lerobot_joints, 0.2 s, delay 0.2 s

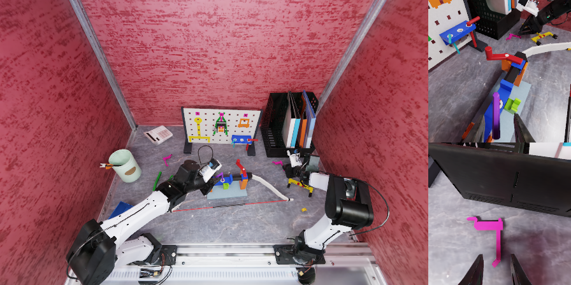R joints -14 98 43 7 -18 -18, 407 -354 41, 70 14 -70, 21 -98 1, 30. L joints -38 69 42 -5 15 10, 267 43 181, 49 -71 -51, -83 -56 -2, 34. Camera -111 64 879, 63 -2 -77, -1 -100 2
{"right_j1.pos": -13.7, "right_j2.pos": 97.9, "right_j3.pos": 43.3, "right_j4.pos": 7.4, "right_j5.pos": -18.3, "right_j6.pos": -18.4, "right_grip.pos": 30, "left_j1.pos": -37.5, "left_j2.pos": 68.9, "left_j3.pos": 41.9, "left_j4.pos": -4.6, "left_j5.pos": 15.2, "left_j6.pos": 9.7, "left_grip.pos": 35}

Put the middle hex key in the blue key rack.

{"right_j1.pos": -13.7, "right_j2.pos": 97.9, "right_j3.pos": 43.3, "right_j4.pos": 7.4, "right_j5.pos": -18.3, "right_j6.pos": -18.4, "right_grip.pos": 31, "left_j1.pos": -38.5, "left_j2.pos": 73.2, "left_j3.pos": 42.7, "left_j4.pos": 0.8, "left_j5.pos": 13.7, "left_j6.pos": 8.8, "left_grip.pos": 35}
